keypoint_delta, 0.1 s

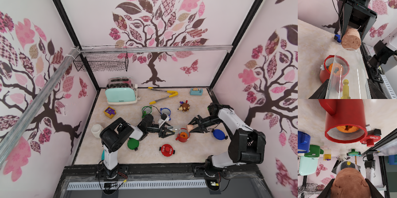R 267 726 362, -77 64 -4, 3 -3 -100, 47. L 145 752 360, 99 14 -7, -1 -42 -91, 53. Camera 879, -1 76 65, 100 1 0

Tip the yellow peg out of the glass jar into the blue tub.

R503495499499497457496500547 L501493500501511537502474463
